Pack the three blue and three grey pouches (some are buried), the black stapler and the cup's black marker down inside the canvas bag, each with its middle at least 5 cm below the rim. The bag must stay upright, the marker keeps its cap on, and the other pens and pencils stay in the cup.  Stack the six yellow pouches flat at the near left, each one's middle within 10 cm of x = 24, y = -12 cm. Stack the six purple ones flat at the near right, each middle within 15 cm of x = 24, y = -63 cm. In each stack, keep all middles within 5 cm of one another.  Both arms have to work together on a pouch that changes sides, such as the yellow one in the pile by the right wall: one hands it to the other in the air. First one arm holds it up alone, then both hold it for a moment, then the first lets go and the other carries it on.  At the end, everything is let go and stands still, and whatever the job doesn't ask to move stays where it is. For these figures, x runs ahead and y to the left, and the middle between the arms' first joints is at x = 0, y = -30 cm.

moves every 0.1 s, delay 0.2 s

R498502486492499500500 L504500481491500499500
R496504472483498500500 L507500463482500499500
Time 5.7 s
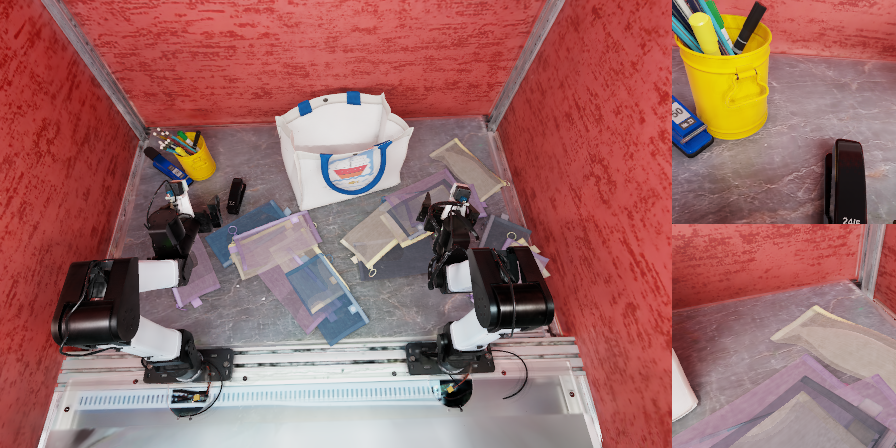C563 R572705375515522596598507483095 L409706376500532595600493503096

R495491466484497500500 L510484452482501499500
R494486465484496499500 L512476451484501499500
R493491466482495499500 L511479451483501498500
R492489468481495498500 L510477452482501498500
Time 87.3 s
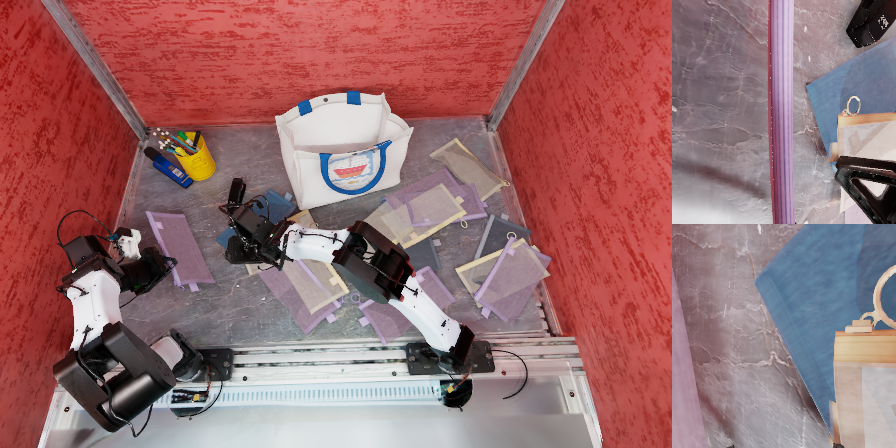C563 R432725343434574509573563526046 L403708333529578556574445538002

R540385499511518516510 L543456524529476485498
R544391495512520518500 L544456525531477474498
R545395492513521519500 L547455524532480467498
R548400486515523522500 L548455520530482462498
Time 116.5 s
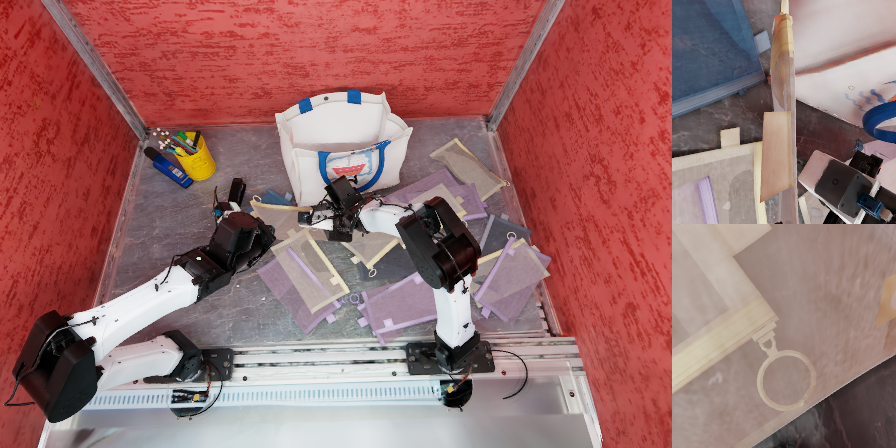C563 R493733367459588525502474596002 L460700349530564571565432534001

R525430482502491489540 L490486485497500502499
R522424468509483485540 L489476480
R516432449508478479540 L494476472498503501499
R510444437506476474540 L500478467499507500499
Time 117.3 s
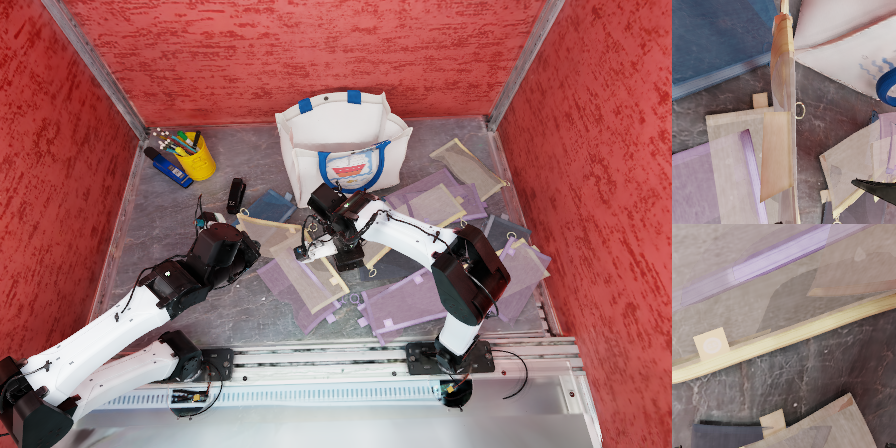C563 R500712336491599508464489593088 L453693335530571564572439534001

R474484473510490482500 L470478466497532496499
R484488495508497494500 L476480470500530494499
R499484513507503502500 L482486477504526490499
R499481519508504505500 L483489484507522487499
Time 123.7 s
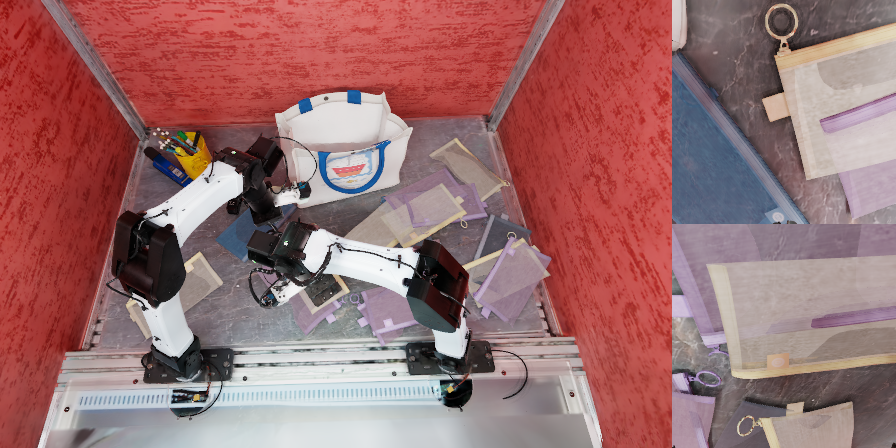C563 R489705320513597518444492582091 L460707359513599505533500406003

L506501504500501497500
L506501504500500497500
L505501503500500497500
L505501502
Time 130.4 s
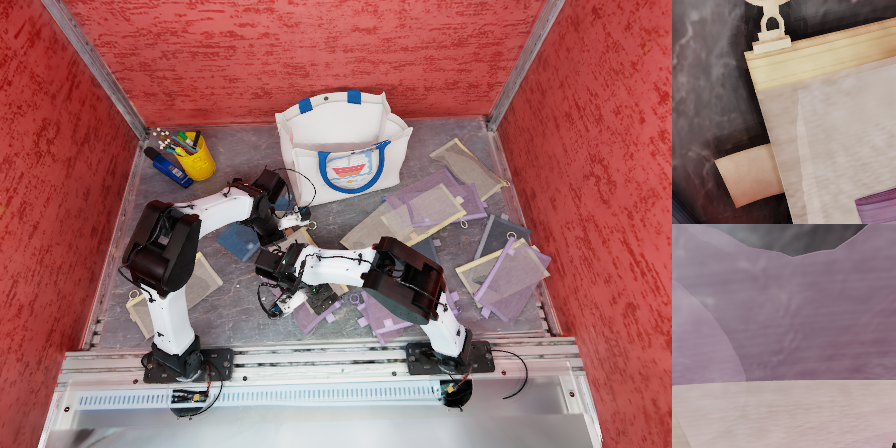C563 R488732322515597517440495580091 L459734358515599505536499407003

R499468514531509495486 L499503499
R496460511538512498486 L499503498
R493455512540512505479 L500503497
R490449515541510512487 L501503496
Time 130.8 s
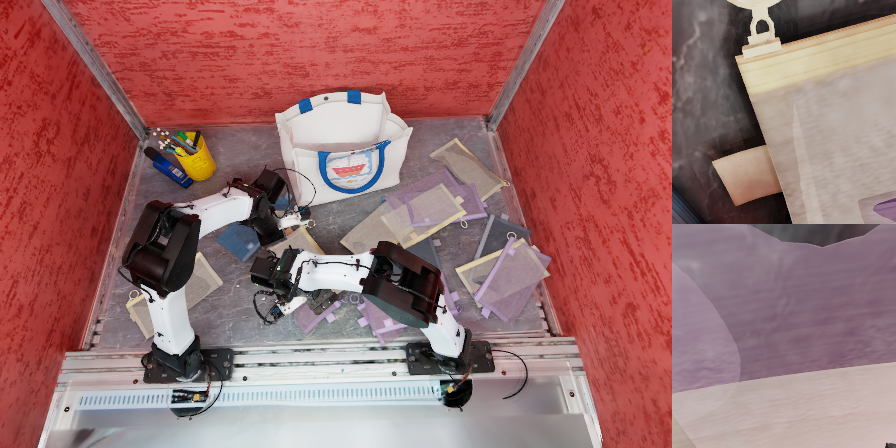C563 R489729323522592531441487580082 L459734359515599506536501407002

R487446516539503517481 L501503495497500500500
R484444516538496521487 L501503494496501500500
R484450517532494524480 L502503492496501500500
R483457517527494526486 L503503491495501499500
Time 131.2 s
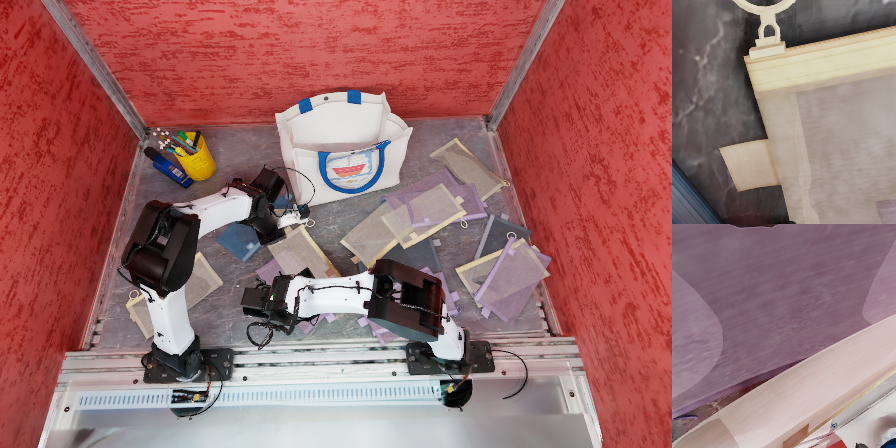C563 R488719321518578560442459571054 L458734360514599509537503407002

R480458521517494525477 L503503491495501499500
R476455524509493524483 L503503491495501499500
R479456523503496522467 L503503493496501499500
R491464518499497518475 L501502498
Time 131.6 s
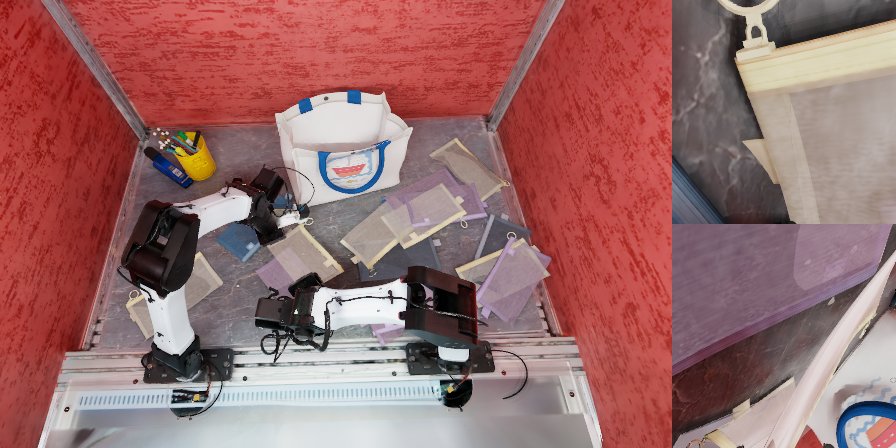C563 R486712323502571570446442560029 L459734359514599507537501407002

R496476511498498510492 L500502500
R503495502495496498500 L500502500
R500496502497497498500 L500502501
R499494502497499499500 L500502501
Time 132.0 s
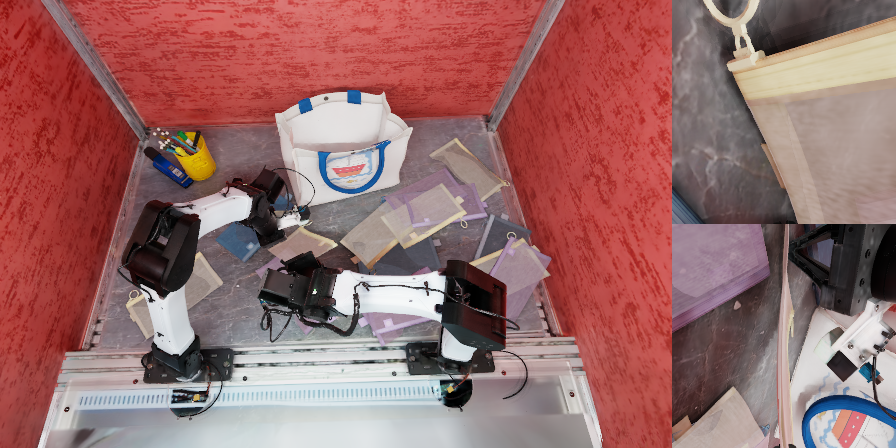C563 R482700330487567573458430557002 L459734358515599505537499407002

R499495501497499500499 L500502501
R499496499 L500502501
R499497499 L500502501
R499497499 L500502501
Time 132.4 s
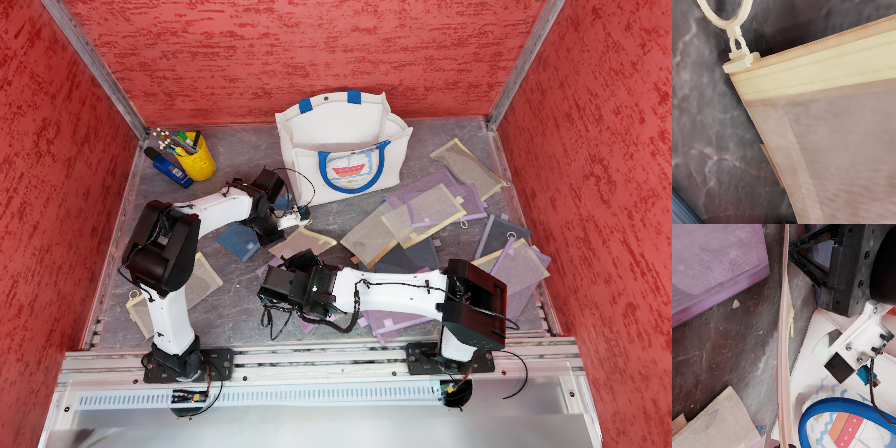C563 R482700331487568572456431558002 L459734358515599505537499407002

R499497499 L500502501
R499497499 L500502501
R500497499 L500502501
R500498499 L500502501
L500502501
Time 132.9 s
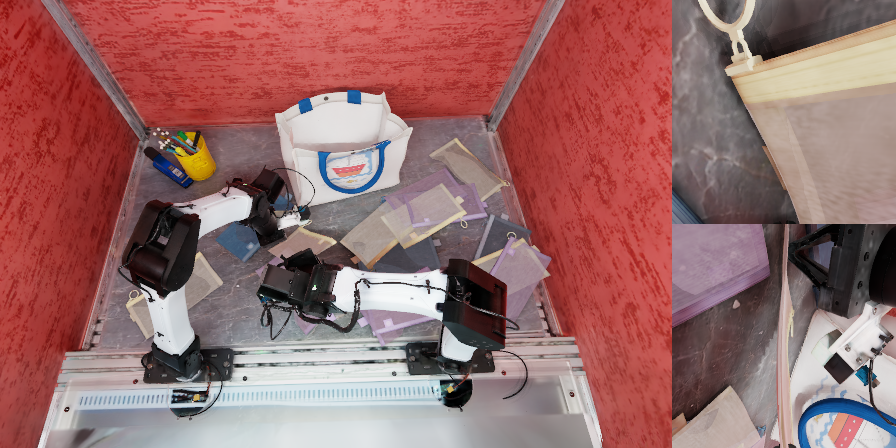C563 R482699331487569571456431558002 L459734358515599505537499407002

L500502501
L500502501
R507494495499500498499 L494491498497501502500
R513488491499501496499 L489480496495501503500
R508474489498498498499 L489457504497501502500
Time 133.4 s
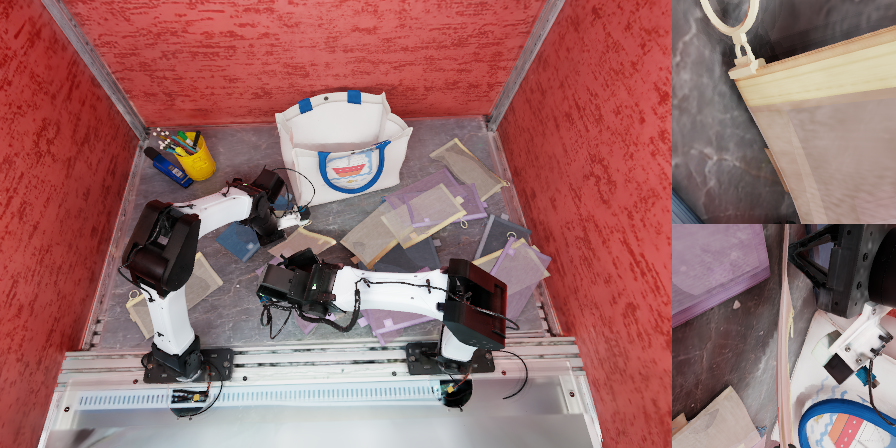C563 R482699331487569571456432559002 L459734357515599503537498407002

R501460489498497501499 L491435519503501499500
R498460491494488513499 L482435526510497491540
R500468493490479522499 L469443523515492486540
R510475501493472530499 L450452507517485480540
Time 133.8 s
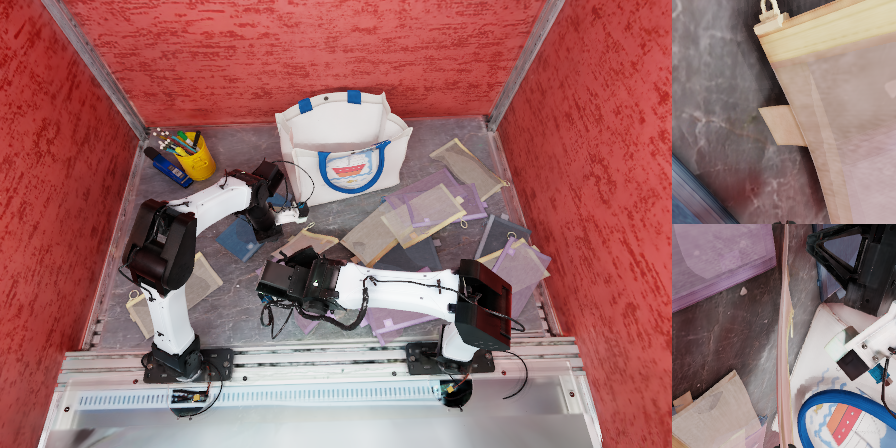C563 R483693328486573567454435560002 L458726357514599496536491407011

R509474511498470536499 L442454499520480476539
R503470512507467539499 L450457496524476472530
R497462511515466541499 L462458500527473470511
R499459504524465539499 L481462506527473469500
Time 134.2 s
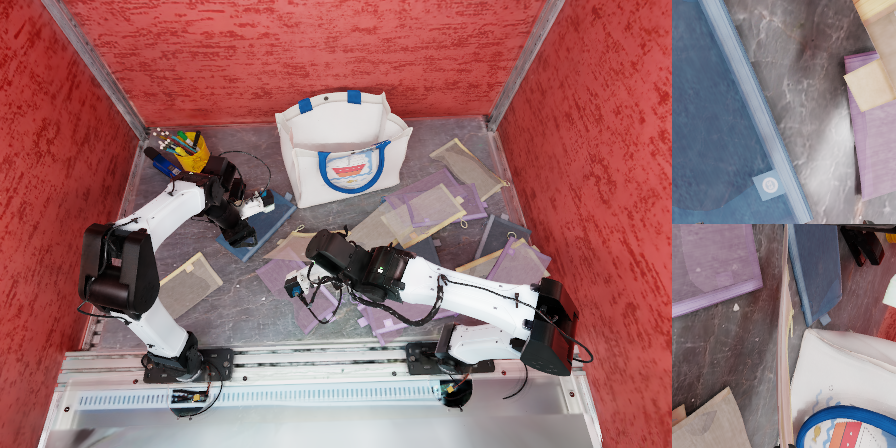C563 R494686331451569553463428559002 L437715351532594508556488418079

R503456499532465537499 L494464511526472467500
R515461496538469531499 L507463517523474465500
R526465497542475526499 L514460520520474463500
R536475505539486517499 L521455524516477460500
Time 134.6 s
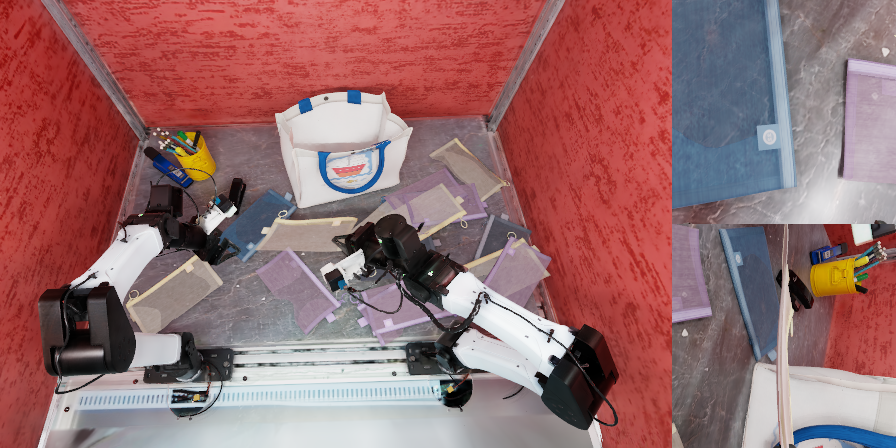C563 R501683335421539547478410538002 L433711345552579533573478436079

R542483512535496511499 L525452525512480459500
R535487513526502506499 L528449524508484458500
R529492512518505503499 L531446522505487458500
R514493506512502502499 L532444517502490459500
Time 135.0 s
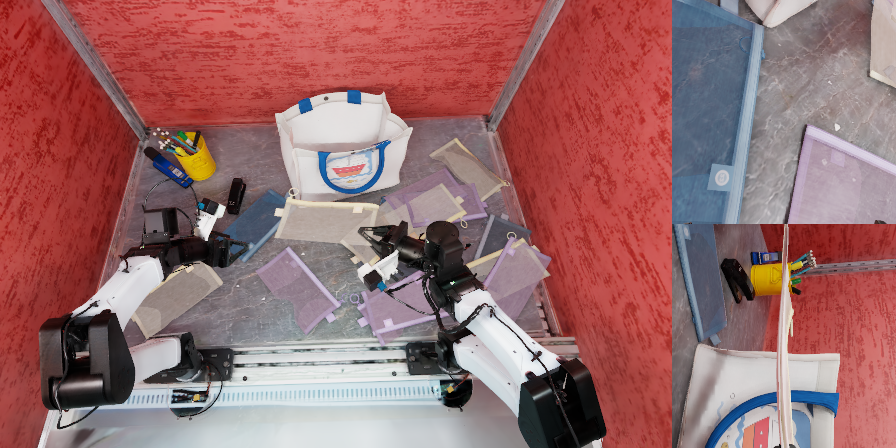C563 R517683342417516554489401513002 L440708346568557546573449454079

R506496502507501501499 L531443514500492460500
R501498500505500501499 L526444512498494461500
R500498499504500501499 L523445509496495462500
R500499499504500501499 L518446506494496464500
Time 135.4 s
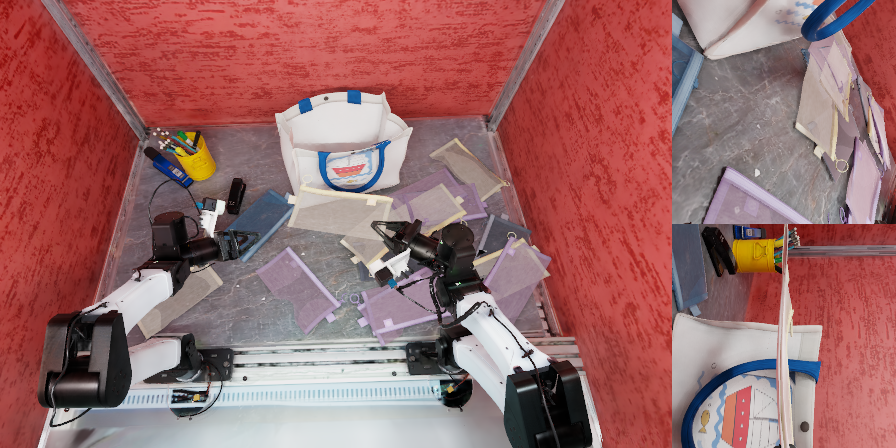C563 R520681343418512556490401507002 L451702346581534547551420470079

R500500499503500501499 L516444503495496464500
L511446500495497466500
L508448497495497468500
R501498500 L504450496497498471500
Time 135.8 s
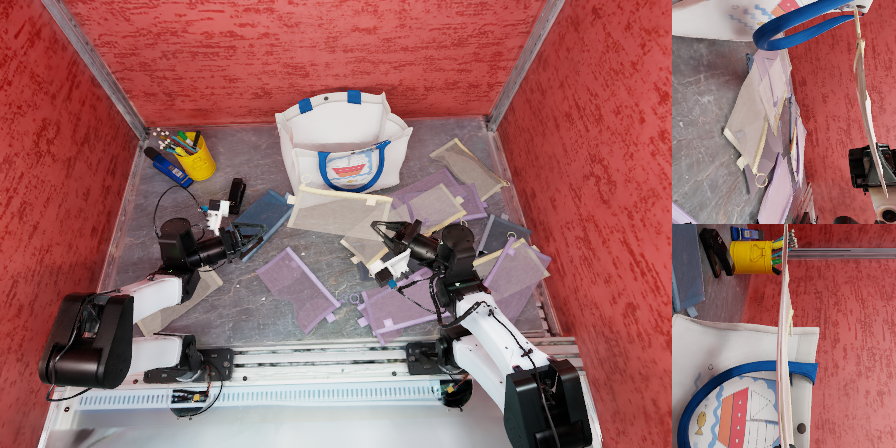C563 R520682343418511556491401505002 L458697345588517545523403491079

R500498501 L504452496498499474500
L501460499501498479500
L499465501503496484500
L512469513507494490500
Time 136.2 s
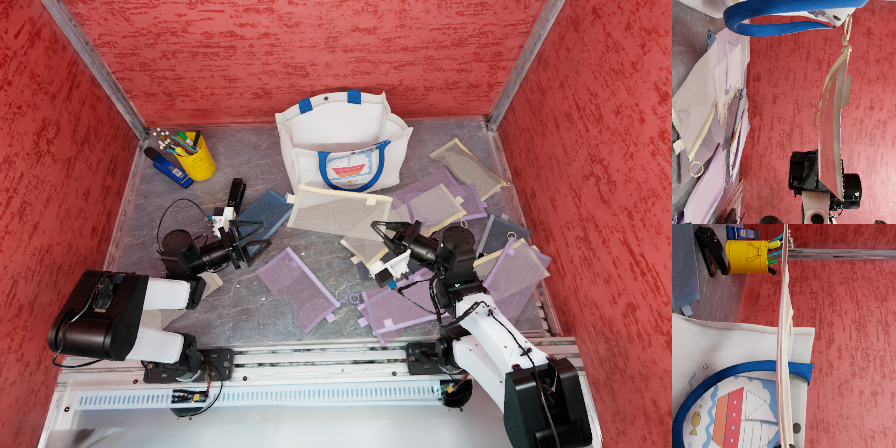C563 R520681343418509556491400503002 L460694344590505544502400509079

L526472524510492495500
L540471532512492497500
L543469540513491497500
L536470537513491496488
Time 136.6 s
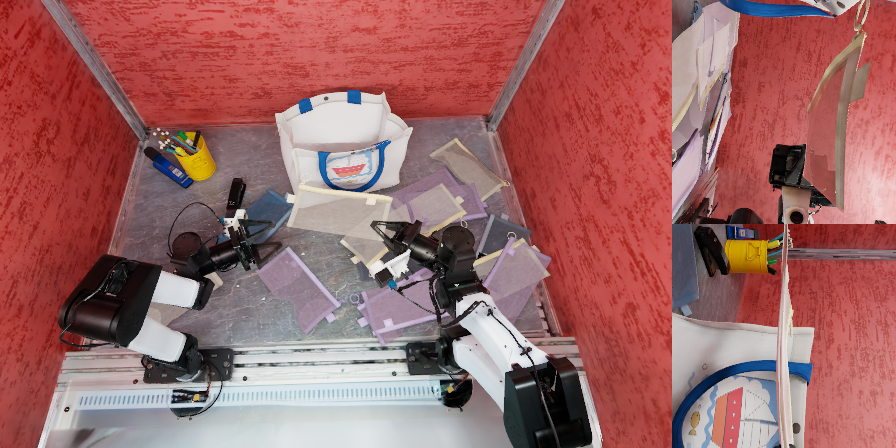C563 R520681343418509556491400503002 L468693344592502540495401516079

L529471533513491496488
L517471526513492496473
L511469521513493495479
L503471516512493495460
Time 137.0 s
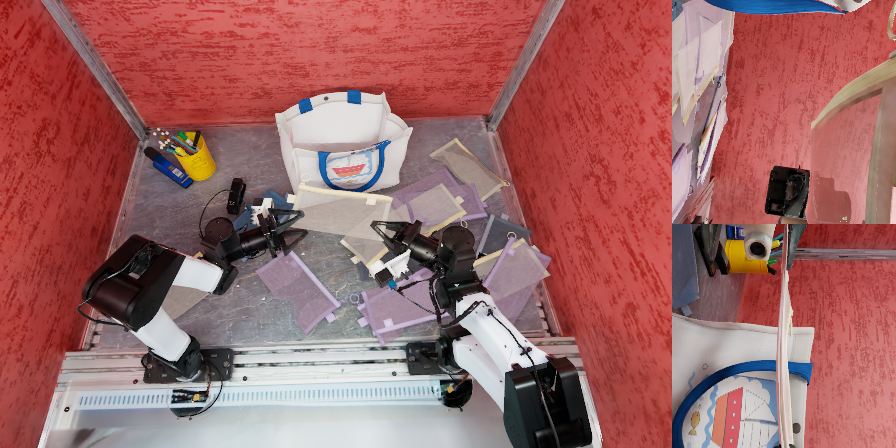C563 R520681343418509556491400503002 L483692350592502539496401515064

L499475512511493496460
R499495499 L497476510511494496465
R499489499504499501499 L497479509510494497485
R499486500506499501499 L497481508509495497500
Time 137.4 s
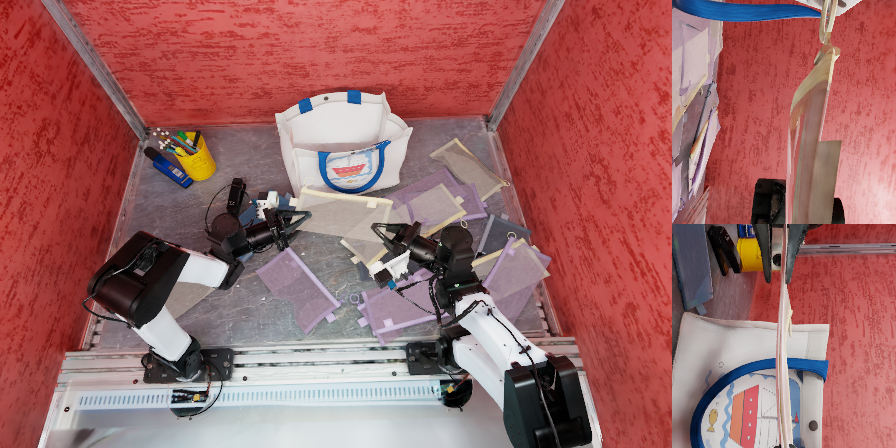C563 R521685343419514557490401509002 L485689353592499540494401511002

R499486500507499501499 L496481508508495497500
R499488500506499501499 L496483508508495497500
R499490499505499500499 L496486507506495498499
R499493499503499500499 L496490506504496499499
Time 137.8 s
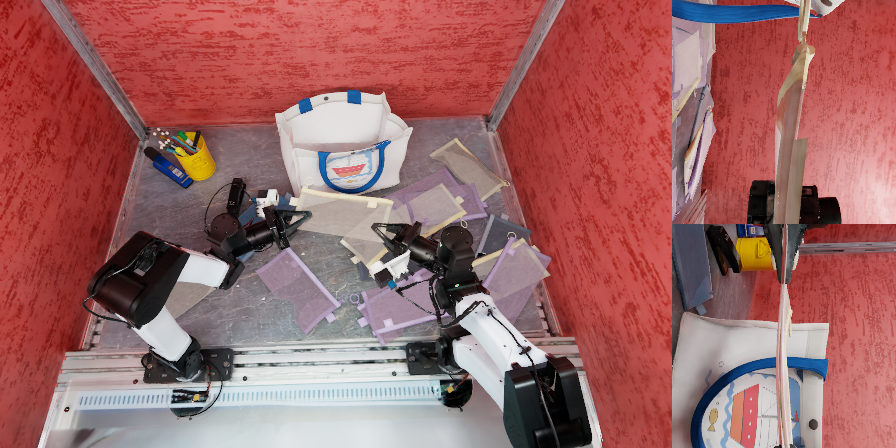C563 R521683343419512557491401508002 L485688353591497540493401508002

R499495499 L496492506503496499499
R499497500 L496495506501496499499
L497497505500497499499
L498498505500497499499
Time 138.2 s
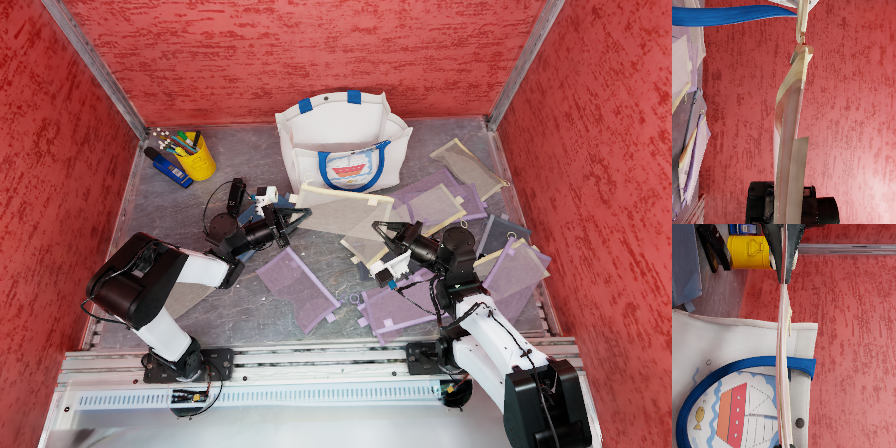C563 R521682343419510557491400504002 L485685353591495541492400504002

L498499504
L498501504
R499503499 L498502503
R499503499 L498502503
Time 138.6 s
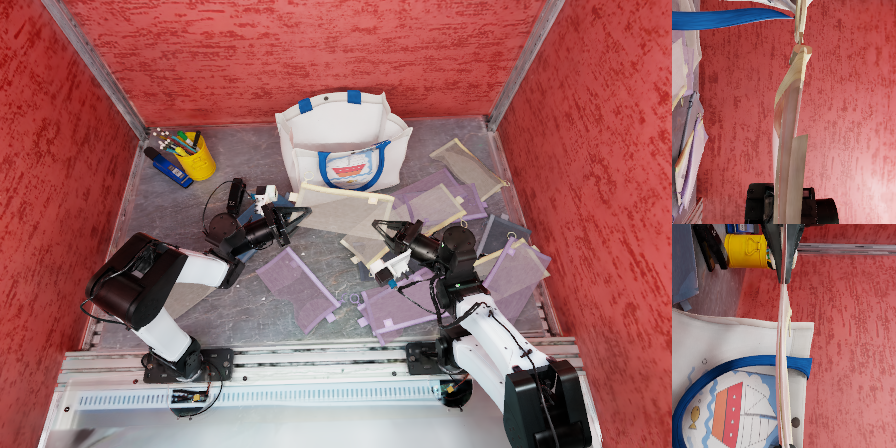C563 R521681343419509558491400503002 L485684354591494542492400503002

R499503499 L498502503
R499503499 L498502503
R499503499 L498502503
R499503499 L498502503
R499503499 L498502503
R499503499 L499502502
R500503499 L499502502
R500503499 L499501502
R500503499 L499501502
R499503499 L499502502
R500503499 L499501502
R500503499 L499501502
R500502499 L499501502
R500502499 L499501502
R499503497499498500539 L499501502
R498504496498497500539 L499501502
R504507489497495499535 L501499497
R513510486495496499511 L510493484504510500499
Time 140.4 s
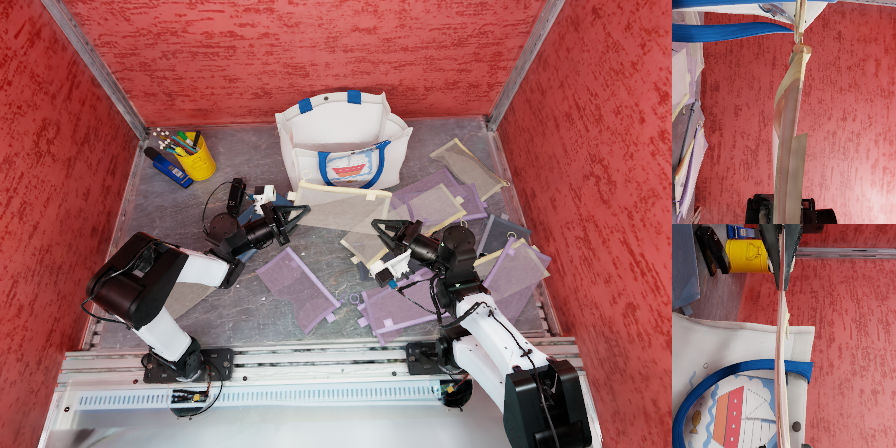C563 R520681342417509555491400503027 L484686357587495548492400505002

R536509484492501500506 L513495478504514501499
R555511483489506502500 L514499477503515503499
R556526489478521507500 L499507464504519510499
R545541493467531513500 L485514451505522517499
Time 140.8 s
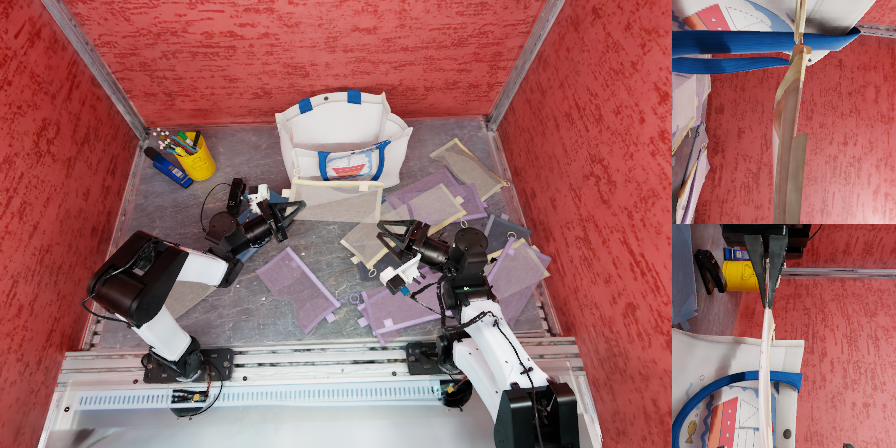C563 R526678338414507551493400502050 L482687360585497553492401507002

R526554497459534518500 L463517441508523521499
R524560507455539521500 L448519439511522522499
R518562512452539522500 L443524444512519520499
R515560512451539521500 L443529447511517518499
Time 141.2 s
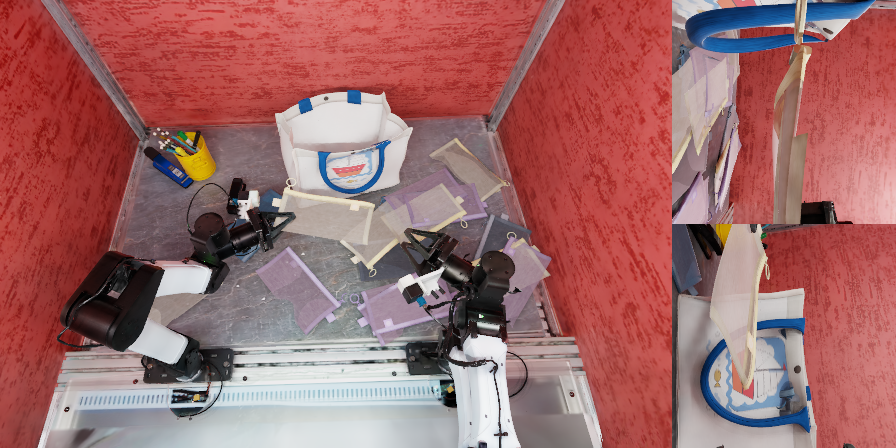C563 R536679333425507566505402517050 L472690352588508547507400504002

R510556509451537519500 L445529452508513514499
R507551506451537517500 L446525456508510510499
R500542499453536513500 L450519458507505506499
R494534495455535510500 L453513460506501502499
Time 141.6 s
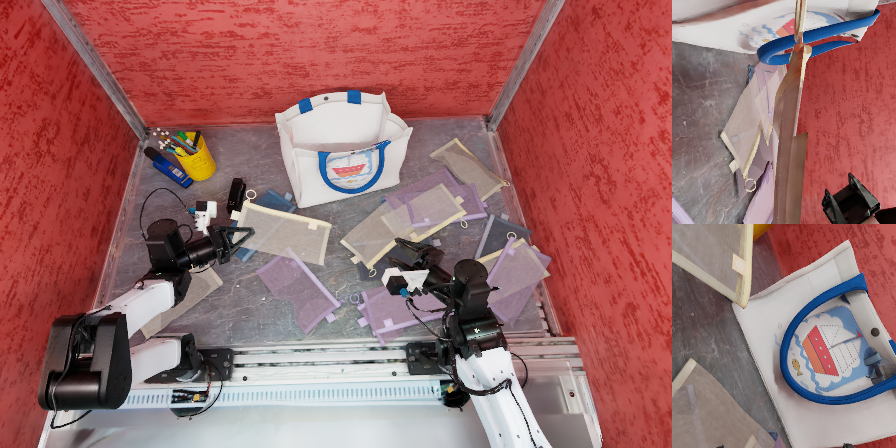C563 R530691331433524570529422555050 L448696345583522552529404495002

R489528488458534505500 L457503462506495498499
R487524485460534501500 L458495467508491495499
R484520480463534497500 L460489467508487494499
R482518478466534495500 L461486469508483494499
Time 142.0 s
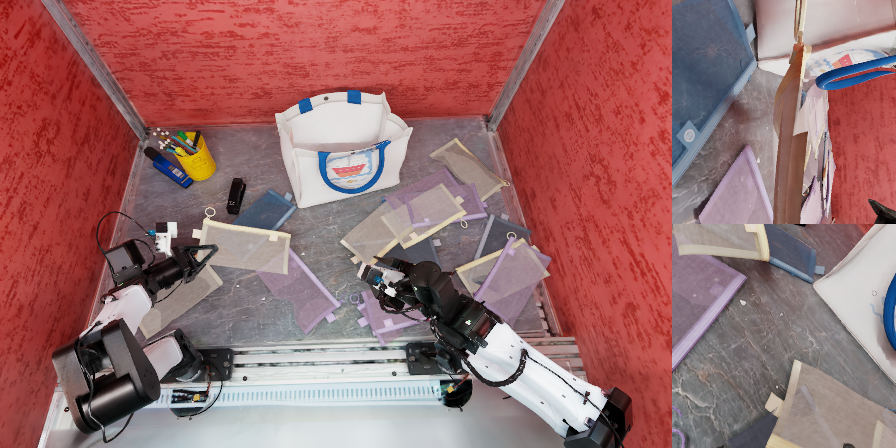C563 R518700322438553558542459581050 L424705339570531564539408502002

R482517474469536492500 L464484467507480494499
R482517471470537490500 L466483467507478494499
R479512471474537488500 L469483466506479496499
R476509471477536487500 L470484467505480499499
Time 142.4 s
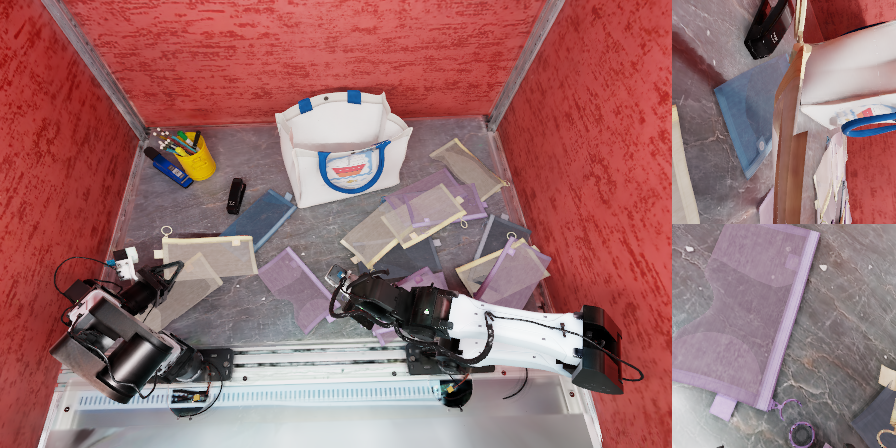C563 R504705309452578540555492583050 L404707329549534580539409515002

R487504486488525490500 L476485468505483501499
R501504500498513492500 L479486469505485503499
R516505510504507493500 L484488476505489503499
R517504512506504493500 L486488482505491504499
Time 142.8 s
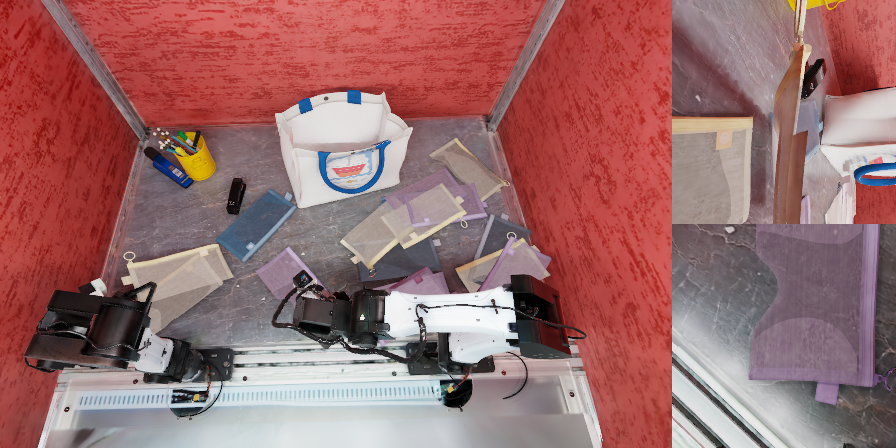C563 R490706297466590527573507568050 L391708316526538589535411528002

R515504512506503494500 L491495493507494503499
R515503512507503494500 L494501501508495501499
R515503512507503494500 L498503505508496498499
R515503513507503494500 L499505506507496499499
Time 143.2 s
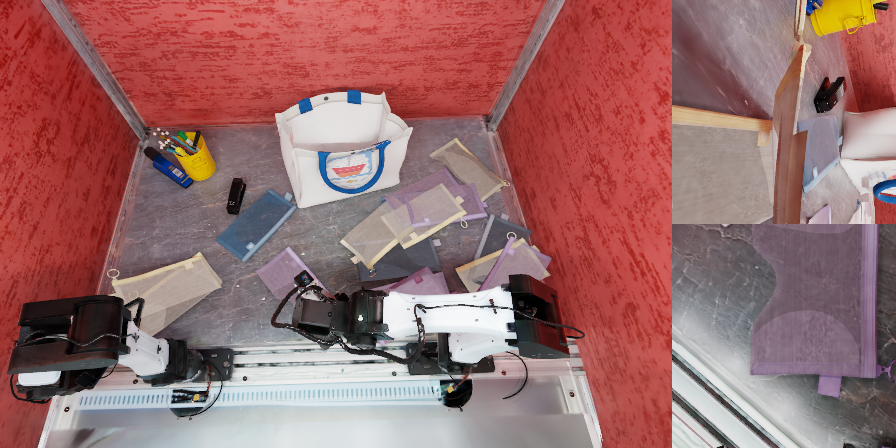C563 R491706297467591526574508567050 L386710309517540590537413532002

R514503513507503494500 L500504506507496501499
R512502512506503495500 L500503505506496502499
R509502510505502496500 L498501504505497502499
R506501506504501498500 L497499504505497502499
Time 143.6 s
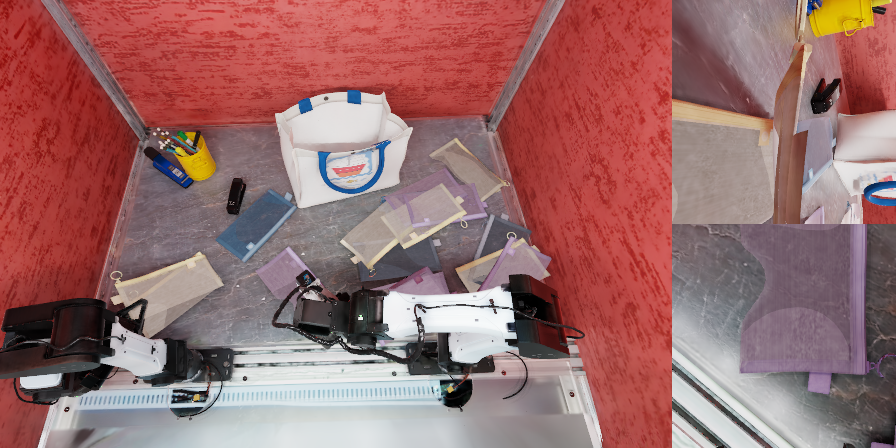C563 R493706298470591529575504566050 L387713309518538591532410531002

R502501503 L495499503503497505519
L494498502502498507519
L488505498499498511533
R498500499 L484509495498497512520
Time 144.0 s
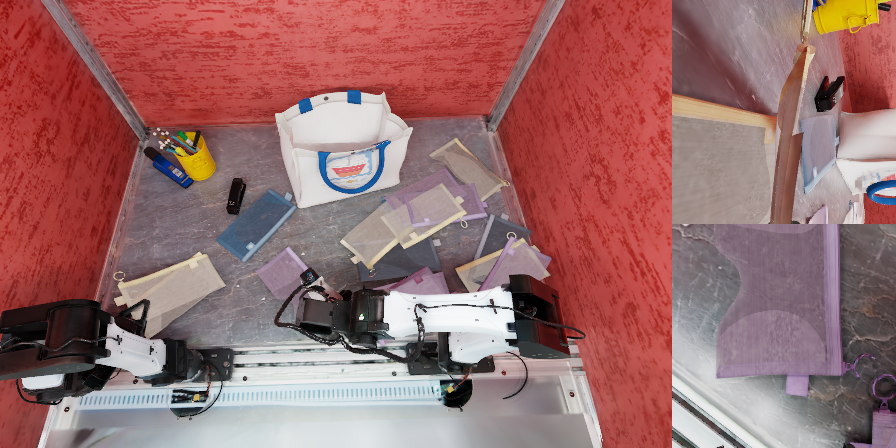C563 R495707300473591533577499564050 L387715309518539590534412532012

R498500499 L479516492498496513516
R498500499 L476520490498496513506
R498500499 L479520492499496510500
R498500499 L482518493501497508500
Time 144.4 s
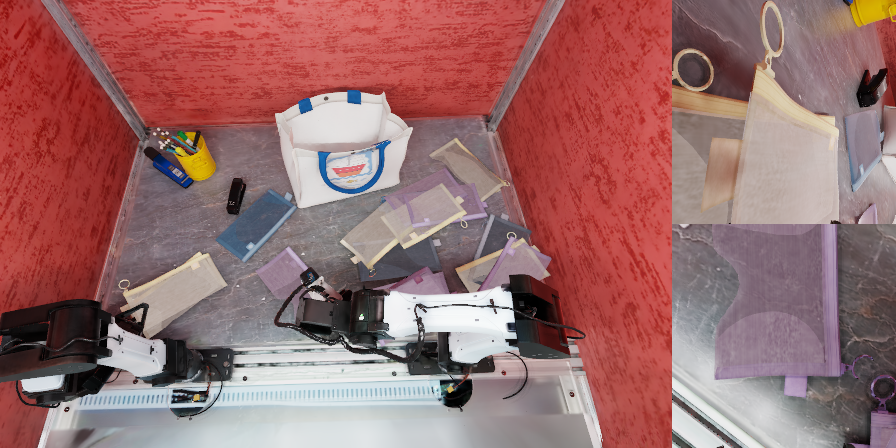C563 R495707300473590533577499564050 L382722305514550586546420539042

L482505493502497506500
L482493492503497505500
L480486491500498508500
L483480492498498508500
